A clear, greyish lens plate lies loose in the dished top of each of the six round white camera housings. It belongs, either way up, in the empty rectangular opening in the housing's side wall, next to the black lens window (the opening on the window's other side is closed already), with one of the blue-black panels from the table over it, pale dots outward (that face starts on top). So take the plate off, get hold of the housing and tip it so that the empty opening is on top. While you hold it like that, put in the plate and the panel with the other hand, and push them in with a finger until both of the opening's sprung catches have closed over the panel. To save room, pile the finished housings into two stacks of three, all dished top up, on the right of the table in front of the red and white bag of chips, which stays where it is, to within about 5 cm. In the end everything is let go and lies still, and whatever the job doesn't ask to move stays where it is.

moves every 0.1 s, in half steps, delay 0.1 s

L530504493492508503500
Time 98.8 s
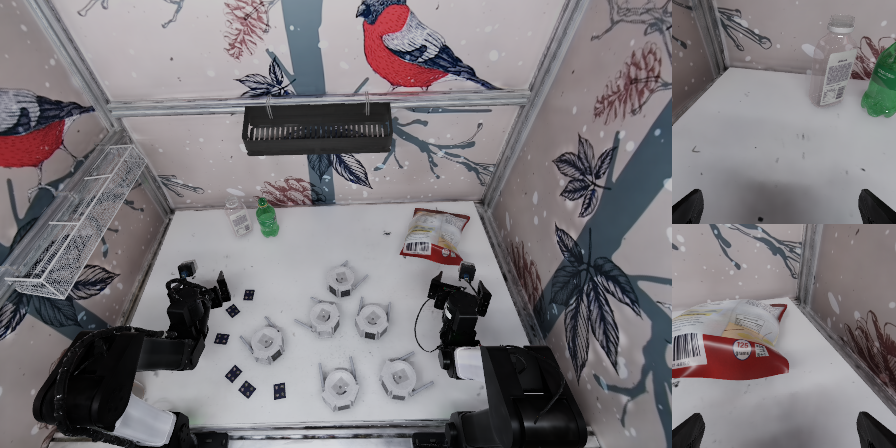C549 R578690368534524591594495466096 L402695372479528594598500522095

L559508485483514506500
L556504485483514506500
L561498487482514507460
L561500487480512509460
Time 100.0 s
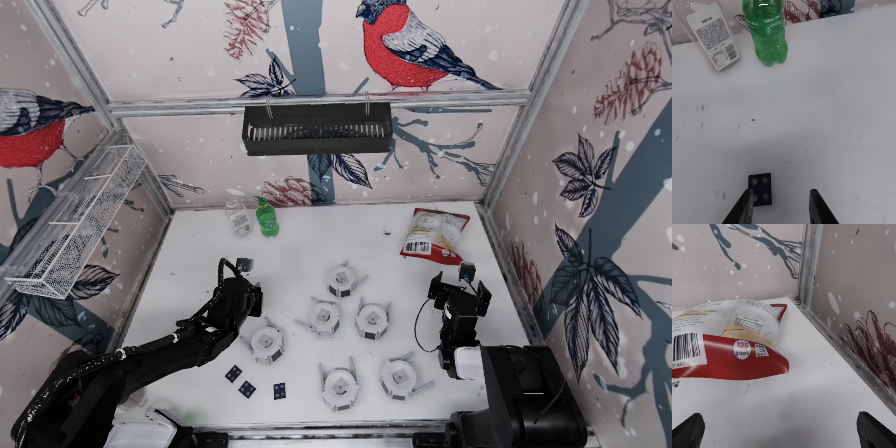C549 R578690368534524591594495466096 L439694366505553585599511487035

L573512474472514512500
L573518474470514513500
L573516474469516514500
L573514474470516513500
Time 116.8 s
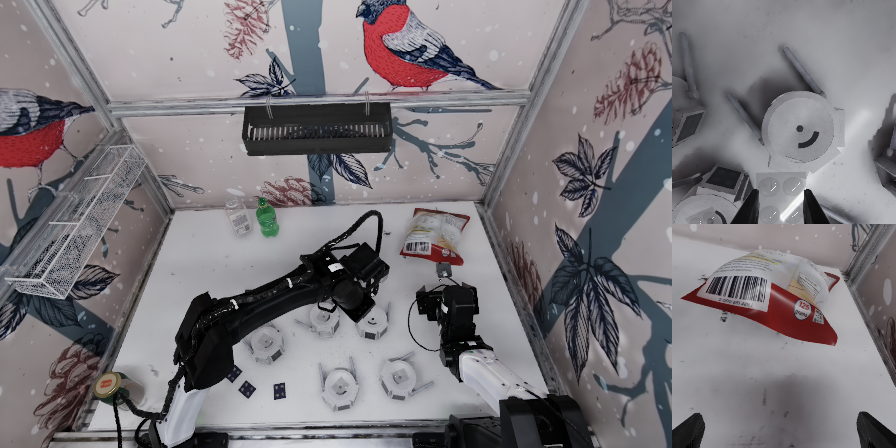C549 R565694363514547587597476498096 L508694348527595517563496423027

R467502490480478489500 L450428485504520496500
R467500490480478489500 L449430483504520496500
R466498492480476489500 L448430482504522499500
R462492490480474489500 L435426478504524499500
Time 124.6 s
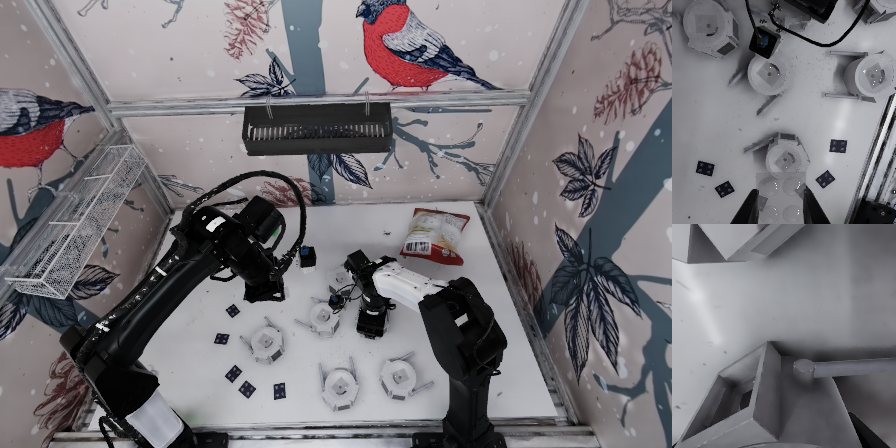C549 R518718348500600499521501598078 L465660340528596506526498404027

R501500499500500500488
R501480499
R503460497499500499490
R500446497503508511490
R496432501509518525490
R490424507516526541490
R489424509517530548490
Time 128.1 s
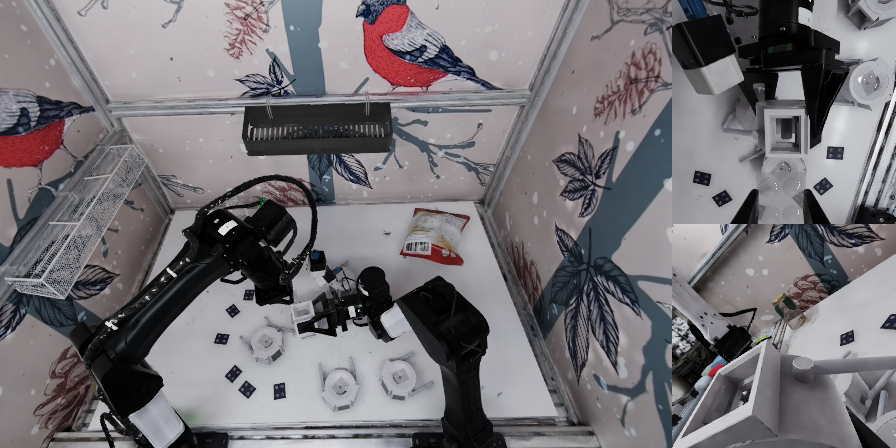C549 R474688338403502474481563576078 L470661339528596505524499403027

R497480506511500508490 L523528508
R497484506509500506490 L518534504
R497490506506500503490 L517532503
R497496506 L517530503499500501500
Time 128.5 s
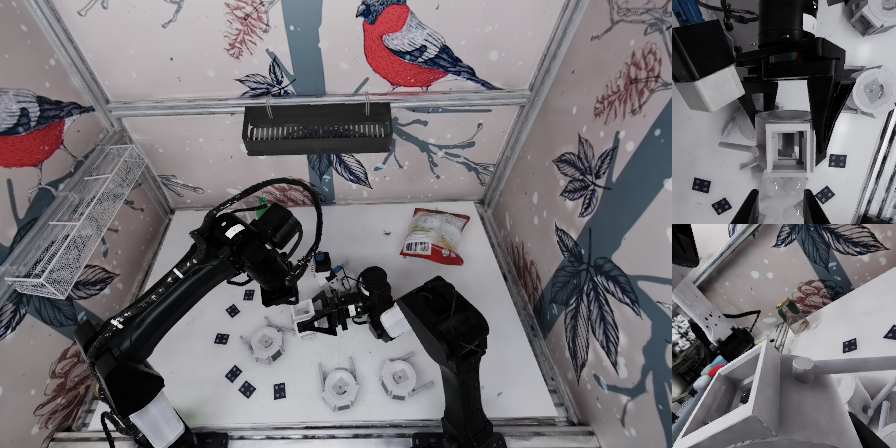C549 R474685338404500474479559578078 L472664340528596506525499403027

L517528503
L517526503
L511526503
L509522503
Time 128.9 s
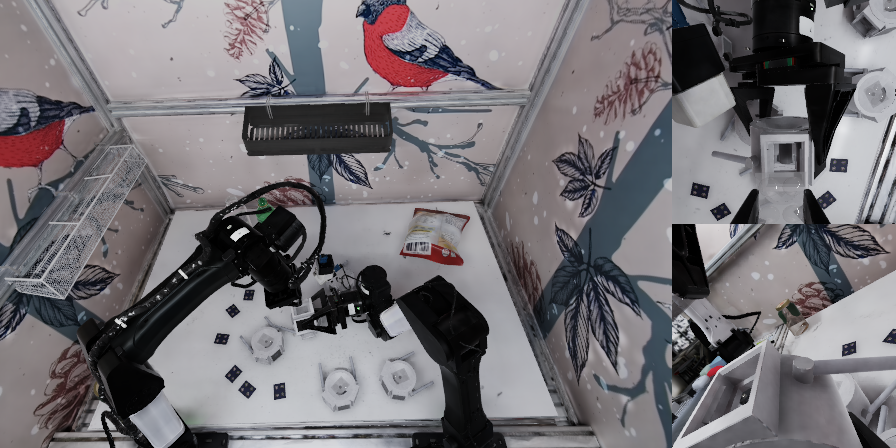C549 R473685339404500474479558578078 L474665340528596507524500403027

L509520503
L507520501
L507520501
L506518500
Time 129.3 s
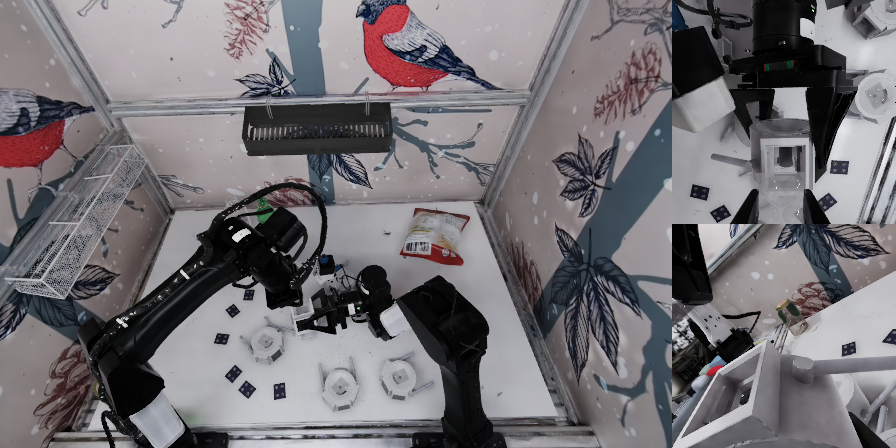C549 R473685339404500474479558579078 L474666340528596507524500403027

L504510501
L501504501
hold
hold
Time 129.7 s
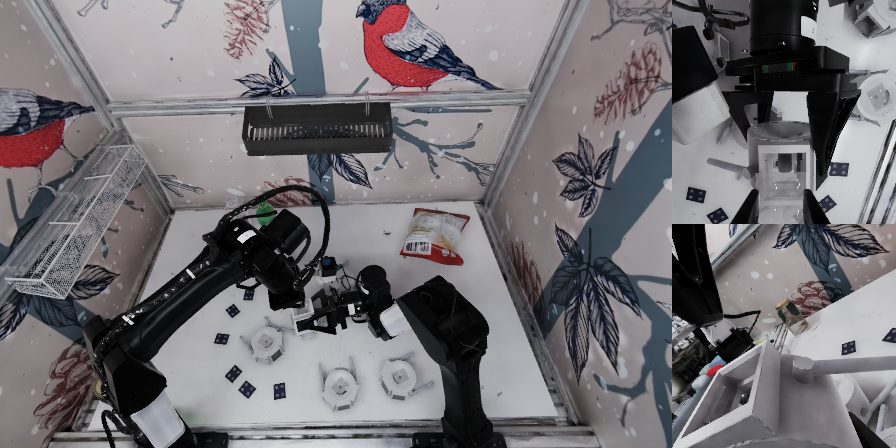C549 R473685339404500474479558578078 L475668340528596506525499403027

hold
L499508499499500499500
L500516497499500496500
L500520497
L501510499500500492500
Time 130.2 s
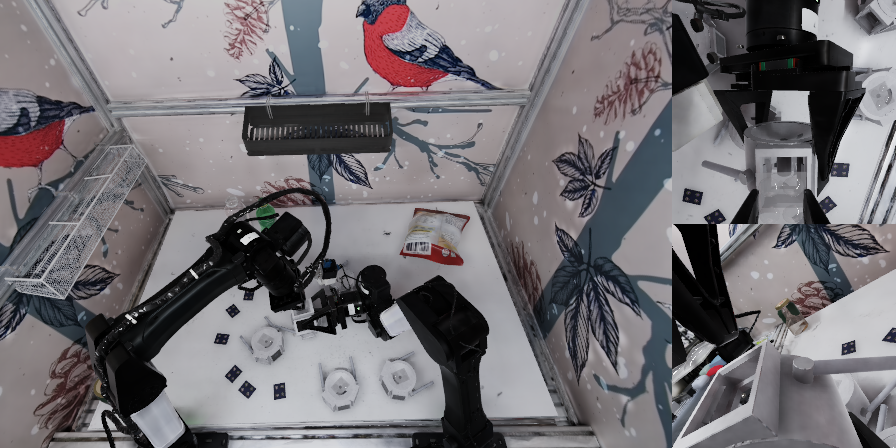C549 R473685339404500474479558578078 L475671340526596504525498403027

L504498501503500489500
L504488501504502487500
L504488496503502489500
R500494500 L503490494501502490500
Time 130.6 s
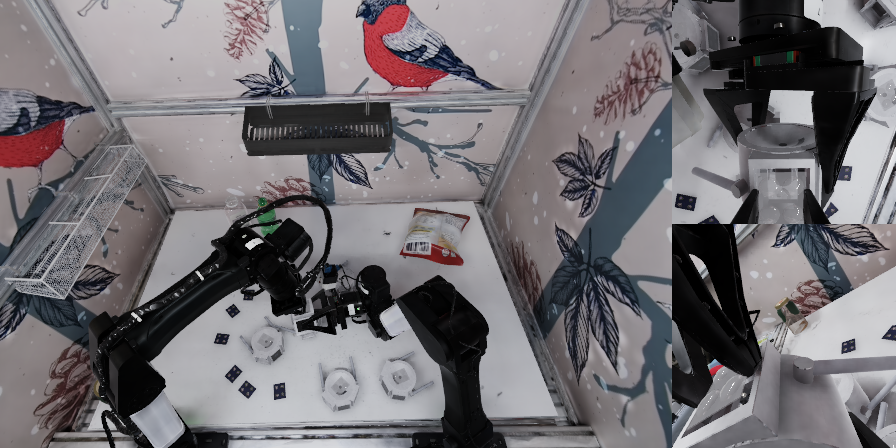C549 R473686339404501474479559578078 L475675340526597504525497403027

R500494500 L503490494501502490500
R500494500 L503490494500502492500
R500494500 L503488494499502493500
R500494500 L503488494499502493500
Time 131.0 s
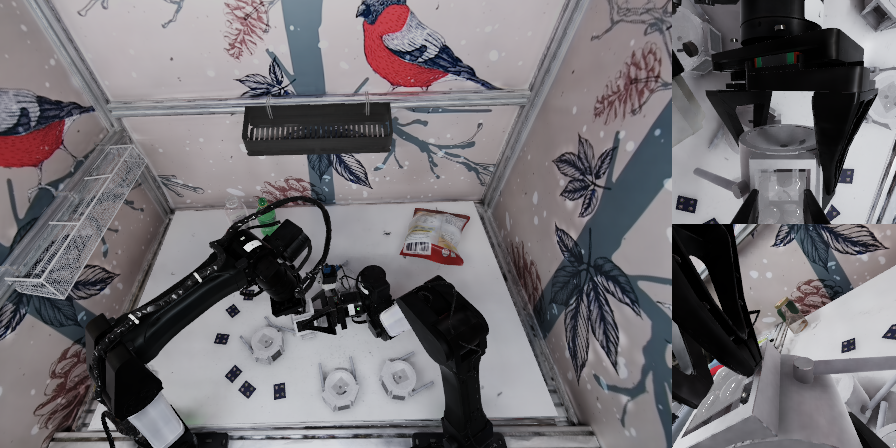C549 R473686339404501474479560578078 L475675340527596505525498403027

R500494500 L503488494499502493500
R500494500 L503488494499502493500
R500494500 L503488494499502493500
R500494500 L503490494500502494500
L501492496
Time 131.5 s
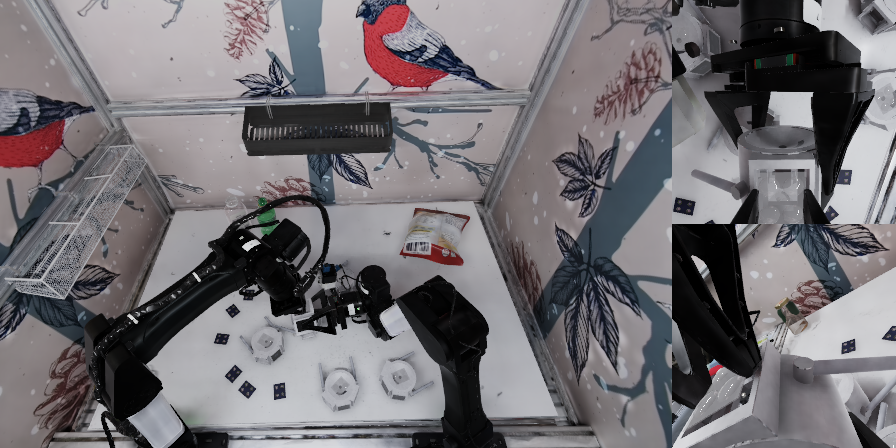C549 R473685339404500474479559578078 L475675340529596504525497403027

L500494497
L497496500
L499496501
hold
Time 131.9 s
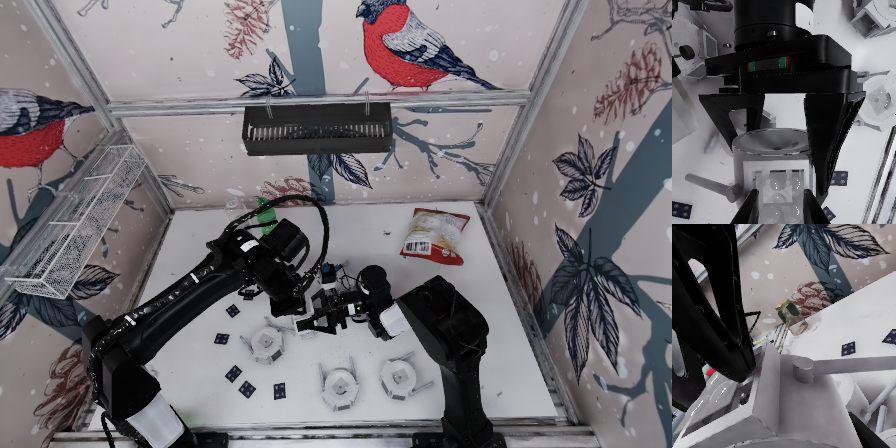C549 R473685339404500474478558579078 L475674339531595504524496403027

hold
hold
hold
hold
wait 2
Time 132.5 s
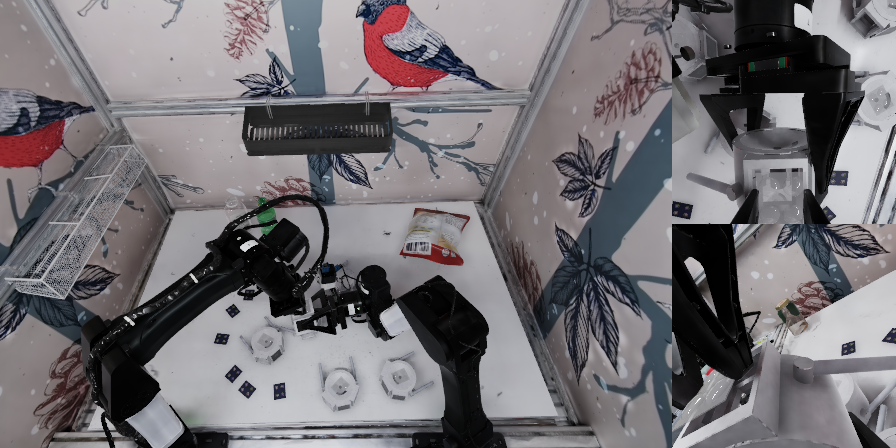C549 R473685339404500474479558579078 L475674339531595504524496403027

hold
hold
hold
hold
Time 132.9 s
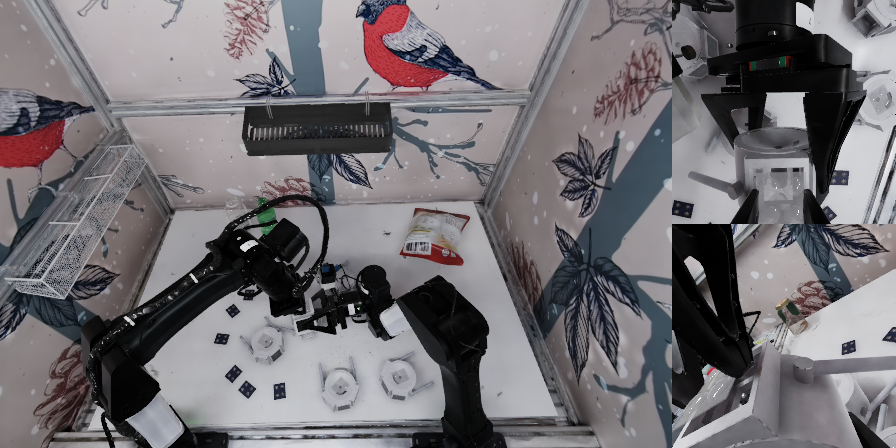C549 R473685339404500474479559578078 L475674339530595504524496403027

hold
hold
L499498501
L497498503
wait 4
L499500501499500499514
hold
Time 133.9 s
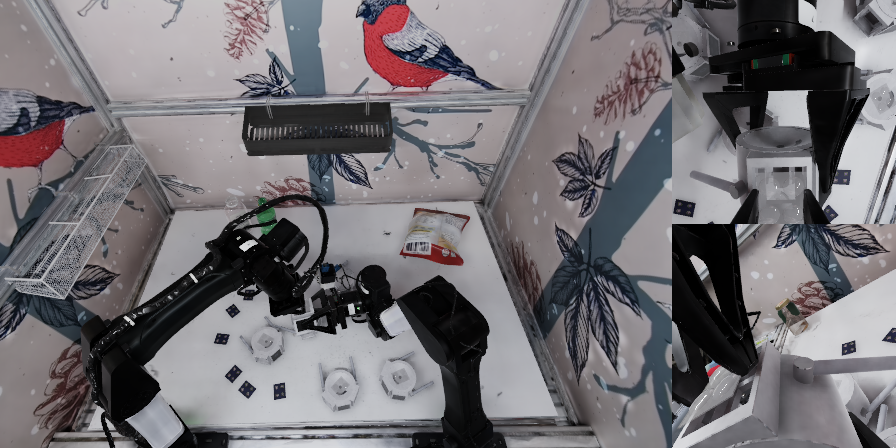C549 R473685339404500474479558578078 L475674339530595504524497403029

hold
L501498499499500499490
L503498497499500499490
L503498497499500499495
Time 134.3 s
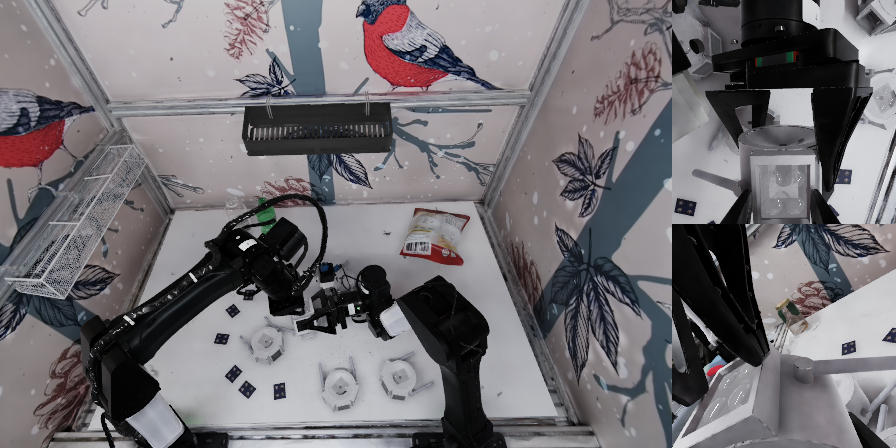C549 R473685339404500474479558578078 L474674340530595505524497403034

hold
hold
hold
L500496497
L500494497
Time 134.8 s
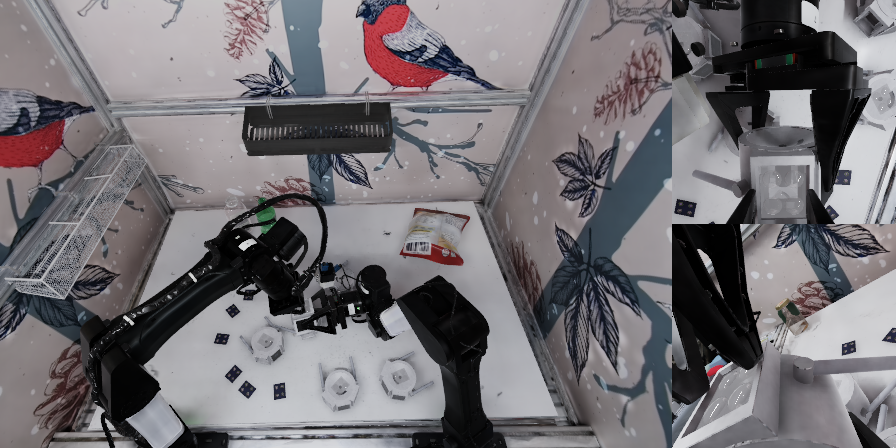C549 R473685339404500474479558578078 L475674340531595504524497403031

L500486497
L499482496
L496464493501484501500
L494452489503470500500
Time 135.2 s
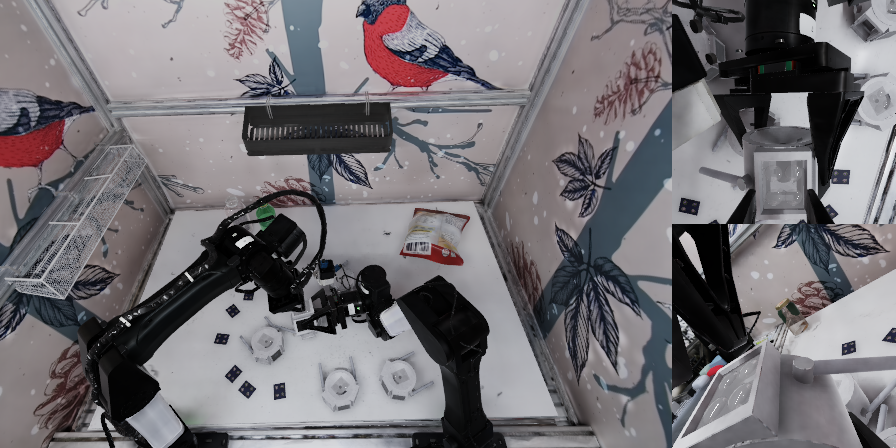C549 R473685339404500474479558578078 L475670340532595506524497403031

L486464472507456499513
L477480455511448497513
L470516448511442497507
L473540459511438497500
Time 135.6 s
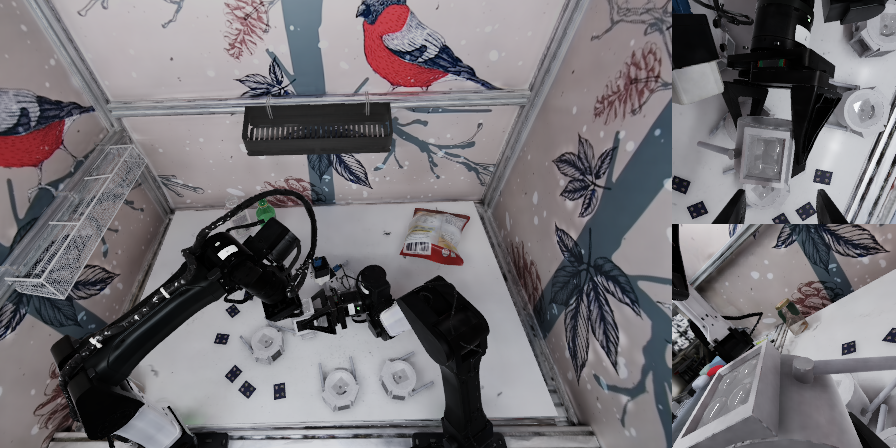C549 R473685339404500474479558578078 L473664333533593514540499408043

L481560476513436496500
L486566486516434496500
L489564489518432493500
L489558492521432490500
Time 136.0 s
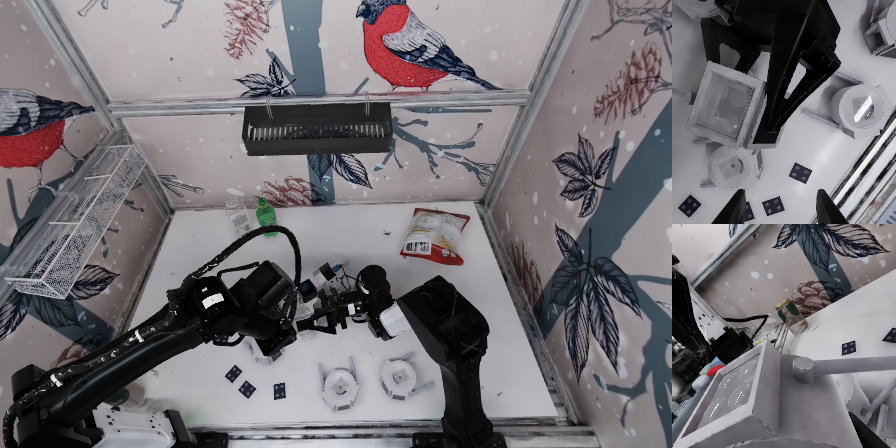C549 R473685339404500474479558578078 L469672322529593524561501421043

L489556494523430489500
L486558494523430489500
L484560496521430490500
L483560494521430490500
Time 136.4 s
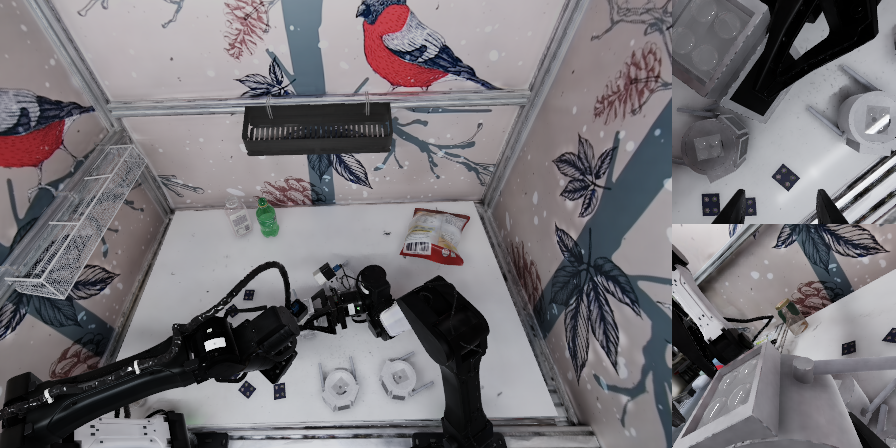C549 R473685339404500474479558578078 L467682315523590536579504439043

L480560494524428490500
L479562493524428490500
L476564493524428490500
L474570492524428493500
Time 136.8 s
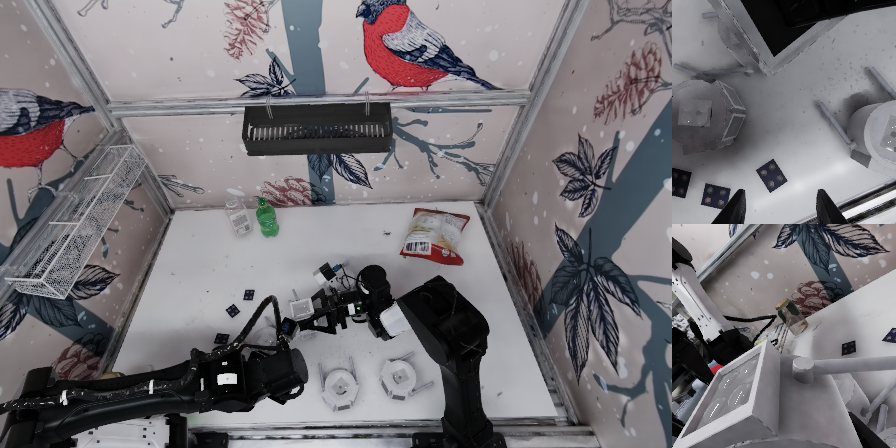C549 R473685339404500474479558578078 L465691309515587547593503464043

L472572492524430493500
L470568490525434494500
L472548500523448494500
L473540504524454496500
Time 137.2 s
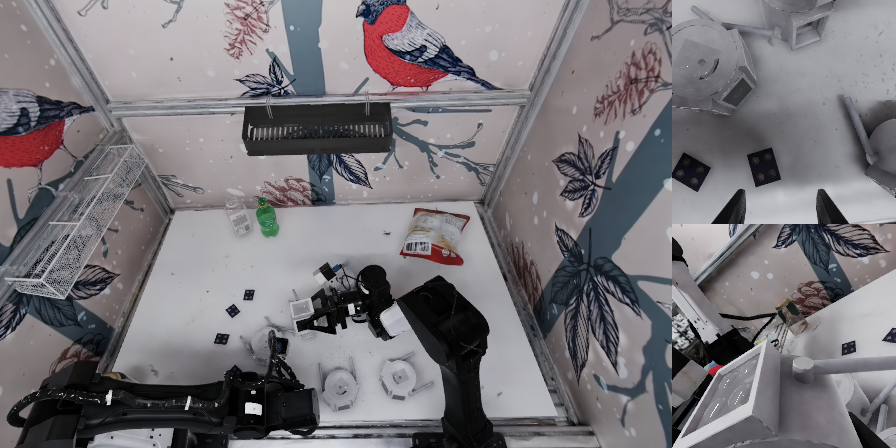C549 R473685339404500474479558578078 L464702304503585553600502491043

L473536507523458497500
L472540503521462501500
L470538504518470504500
L470530510517478506500
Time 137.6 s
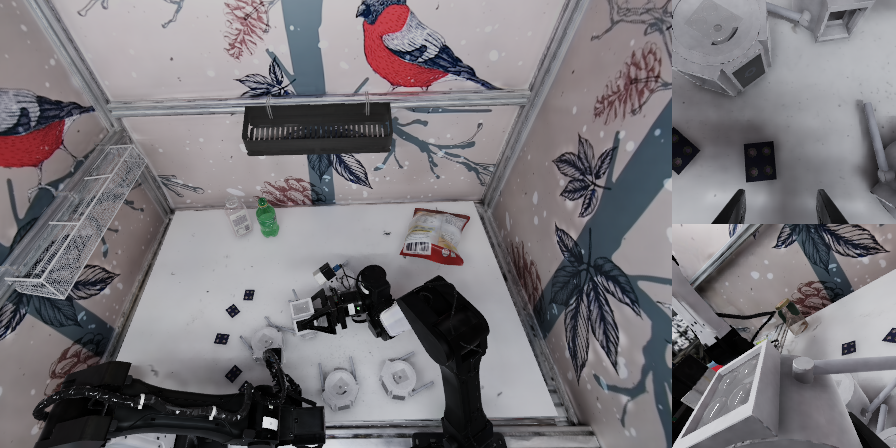C549 R473685339404500474479558578078 L464707302496583556599498510043

L472526514516488507500
L472524517516494510500
L475522517514496511500
L475524517516498513500
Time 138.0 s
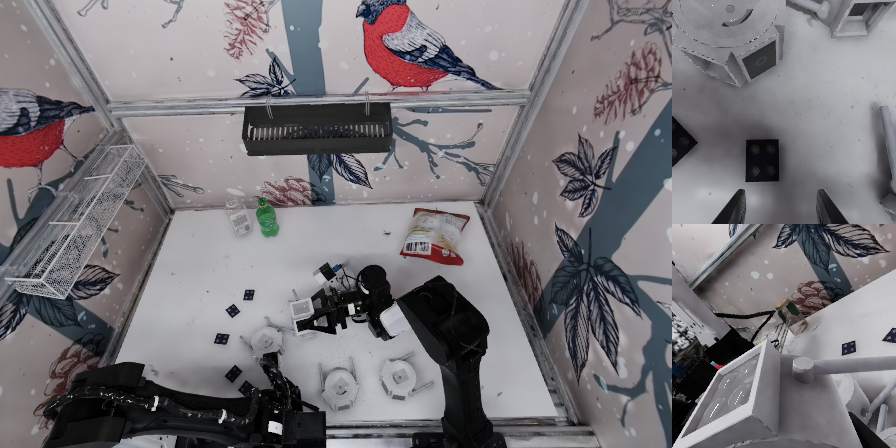C549 R473685339404500474479558578078 L463710302494582557599496516044

L473524519516498513500
L470522519514498514500
L473516519514498514500
L475510517513500513500
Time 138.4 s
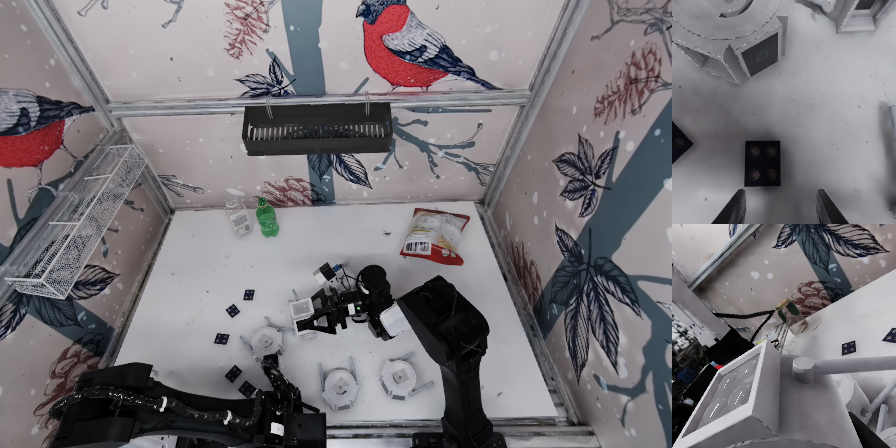C549 R473685339404500474479558578078 L463713302494582557598496517044

L476508516513500513500
L473508516513500513500
L473508516514500514500
L475506514513500513500
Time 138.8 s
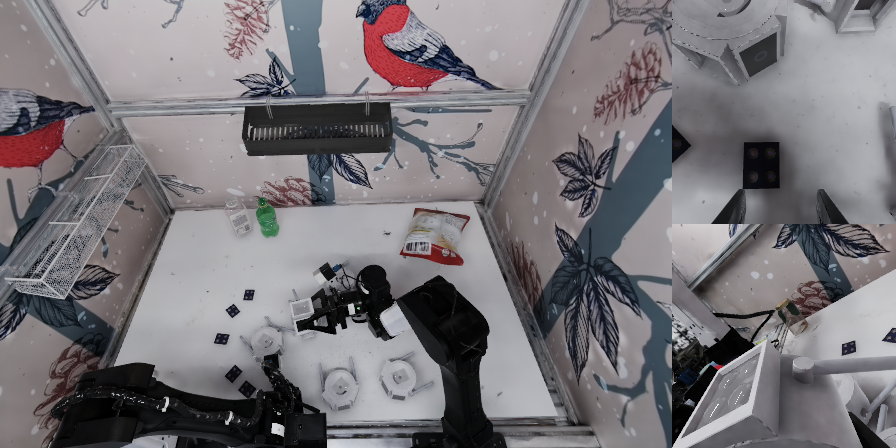C549 R473685339404500474479558578078 L462714302493581558599496517044

L485502510509500508500
L492498506506500503500
L494498503
L496500501
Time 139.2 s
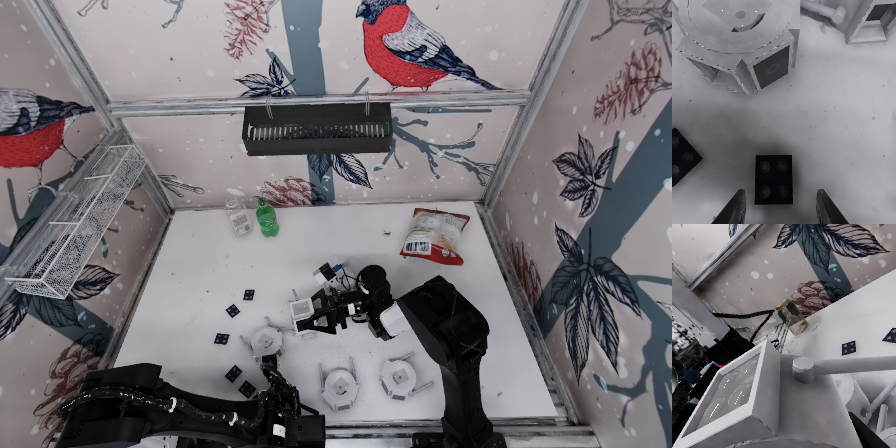C549 R473685339404500474479558578078 L460714304490578562599499516044

hold
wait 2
L499512501
L497522503499498499500
L497528503
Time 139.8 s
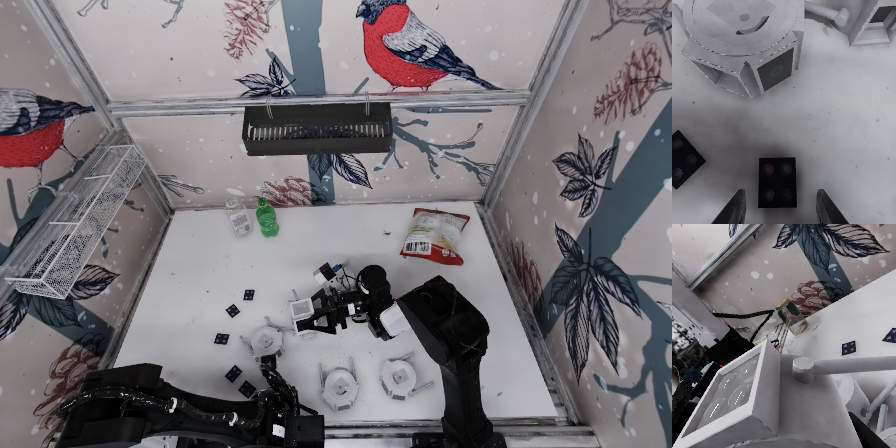C549 R473685339404500474479558578078 L459715304490578562599500517044

L501528504
L506520503
L507518501
L507518501
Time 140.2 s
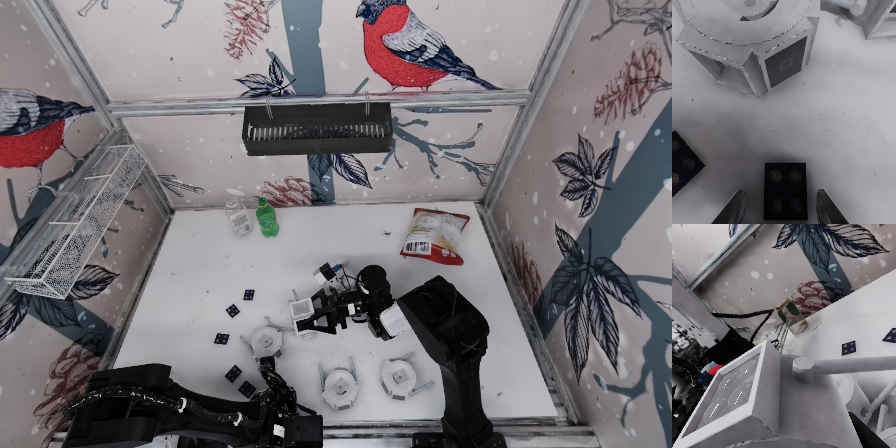C549 R473685339404500474479558578078 L458718305489577562598500517044

L506518500
L504520499500500500500
L504520499
L503516500
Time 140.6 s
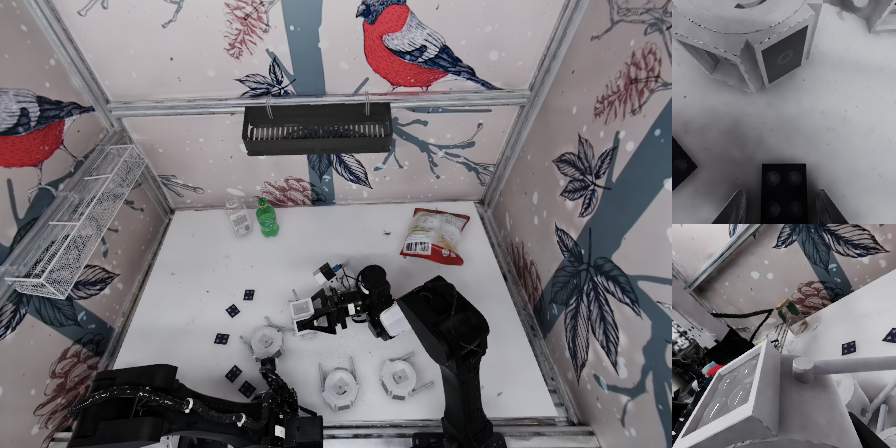C549 R473685339404500474479558578078 L458720305489577562598500518044

L504510501
L504508499
L503508497
L503508497
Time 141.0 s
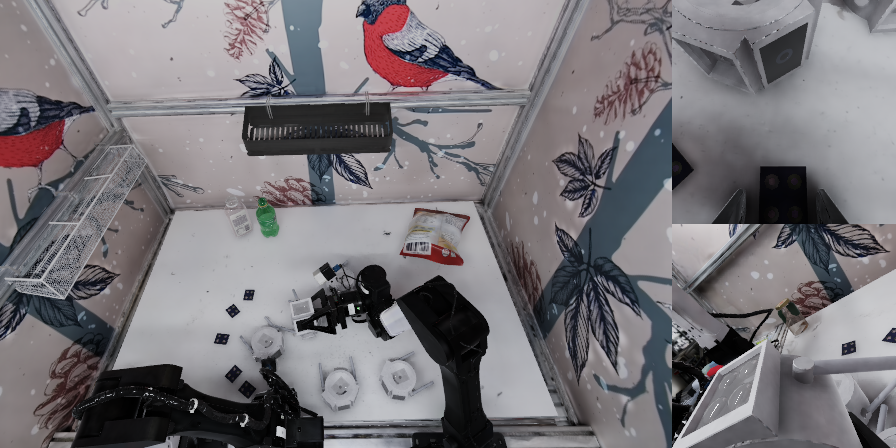C549 R473685339404500474479558578078 L458721305489577563598500518044

L503508497
L503508497
L501508496
L501508496
L500508494
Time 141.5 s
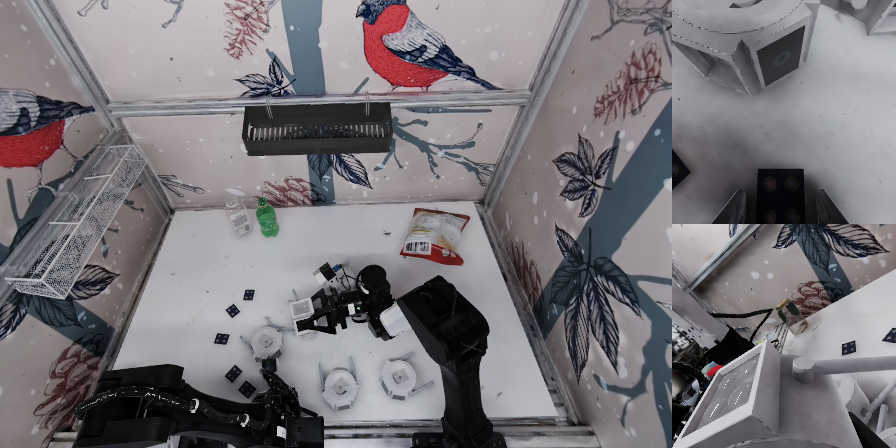C549 R473685339404500474479558578078 L458721305489576564598500518044

L500508494494500500500
L500508494494500500479
L500508494494500500479
L501508493494500500488
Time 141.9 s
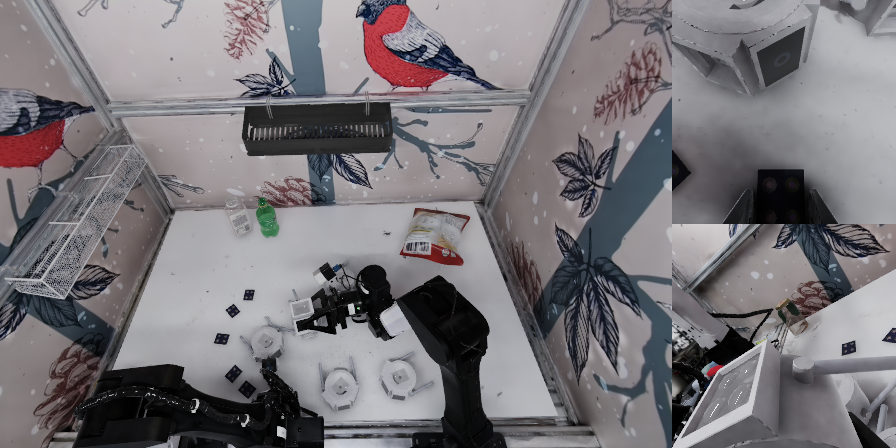C549 R473685339404500474479558578078 L458721305489576564598500517031

L501508493494500500500
L501506493494500500500
L503506494
L501506496494500500506
L501506496
L501506496
L501506496
L501506496
L501506496
L501506496
L501506496
L499486496
L497466494494498503500
L497436497494514503500
L499408501497530503500
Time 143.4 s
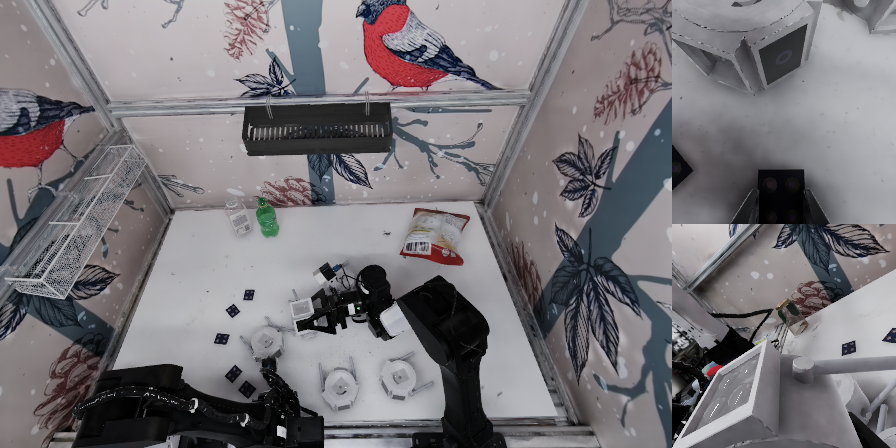C549 R473685339404500474479558578078 L458721305488577563598500518027

L504388513501544501500
L504386521504552504500
L502394527506556508500
L506396528507558510500
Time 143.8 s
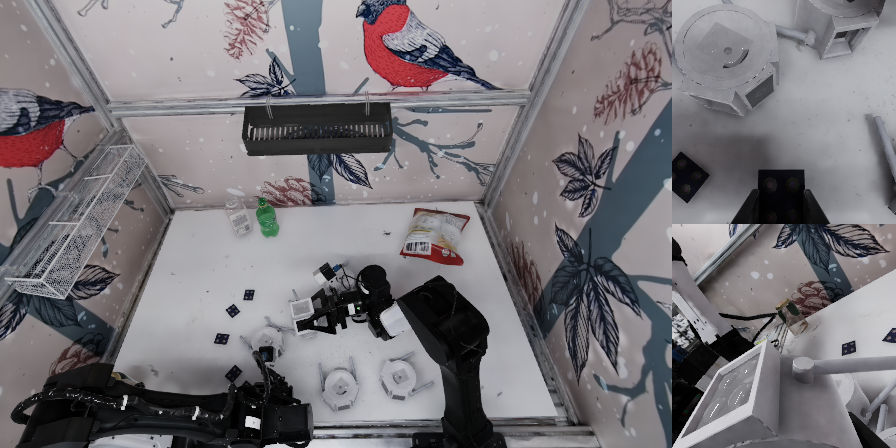C549 R473685339404500474479558578078 L460706306504578562600496500027

L513394532507560510500
L523392534507562507500
L527390535507562504500
L530390535507564501500
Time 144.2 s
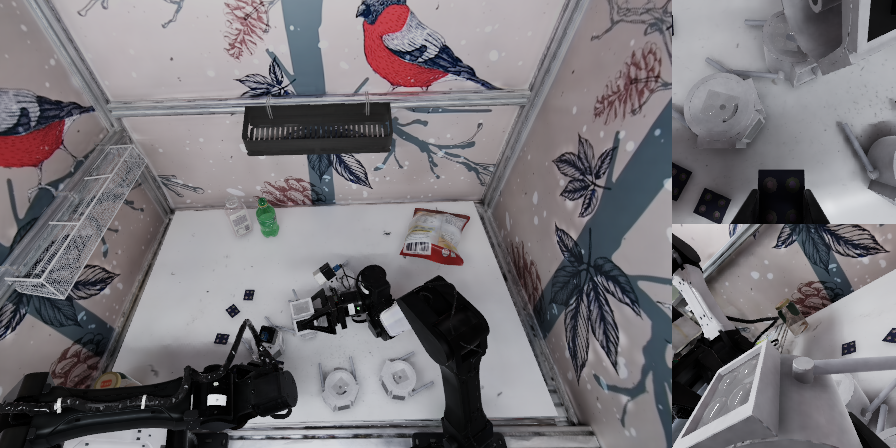C549 R473685339404500474479558578078 L460692312517579560597498475027

L533390535508566500500
L534390537507568499500
L537390536508568497500
L540388536508570494500
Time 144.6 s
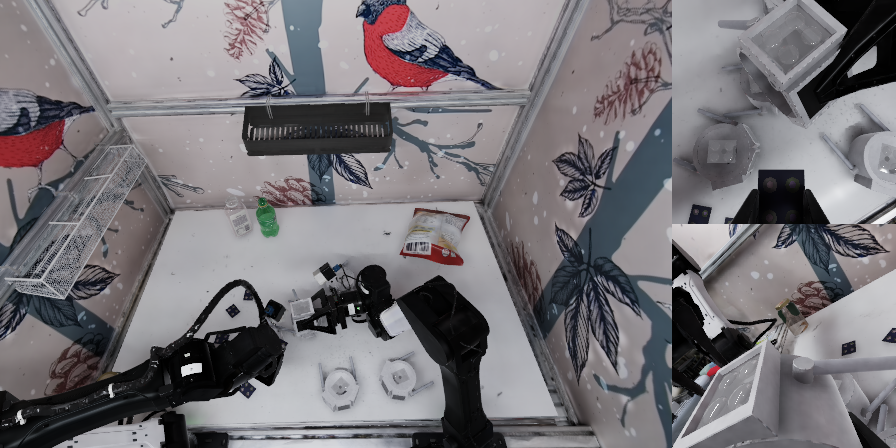C549 R473685339404500474479558578078 L463679320531579553587498452027

L543394536508570494500
L544400538508570494500
L546410545511570494500
L550414549511570491500
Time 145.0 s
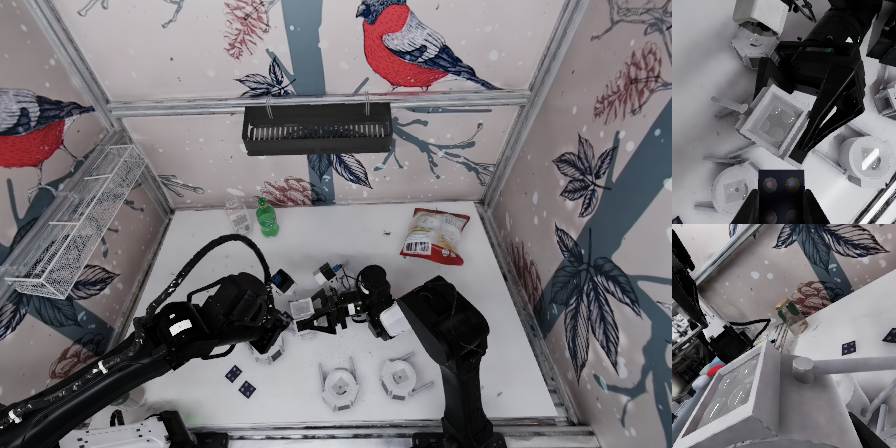C549 R473685339404500474479558578078 L467667329544579543572497430027

L546452542513568490500
L540480531513562490500
L534498517513554490500
L530484510514540489500
